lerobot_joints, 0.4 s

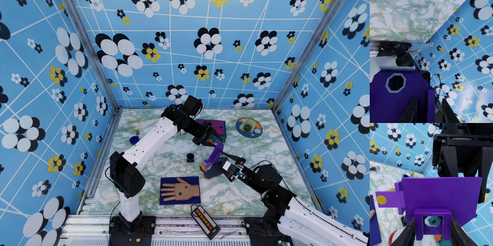R joints 45 38 20 17 -5 -35, 209 -79 256, 64 77 -3, 64 -52 56, 44. L joints -38 105 110 -61 53 -91, 257 -64 304, -24 -83 -50, 67 -51 53, 32. Camera -119 67 883, 64 0 -77, 1 -100 0
{"right_j1.pos": 45.3, "right_j2.pos": 38.0, "right_j3.pos": 20.0, "right_j4.pos": 16.7, "right_j5.pos": -5.3, "right_j6.pos": -35.1, "right_grip.pos": 47, "left_j1.pos": -37.5, "left_j2.pos": 105.5, "left_j3.pos": 110.2, "left_j4.pos": -60.6, "left_j5.pos": 53.4, "left_j6.pos": -91.2, "left_grip.pos": 35}

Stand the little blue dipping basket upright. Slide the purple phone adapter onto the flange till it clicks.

{"right_j1.pos": 45.1, "right_j2.pos": 37.9, "right_j3.pos": 20.0, "right_j4.pos": 16.8, "right_j5.pos": -5.1, "right_j6.pos": -35.1, "right_grip.pos": 40, "left_j1.pos": -37.5, "left_j2.pos": 103.8, "left_j3.pos": 109.1, "left_j4.pos": -58.9, "left_j5.pos": 51.9, "left_j6.pos": -91.4, "left_grip.pos": 0}
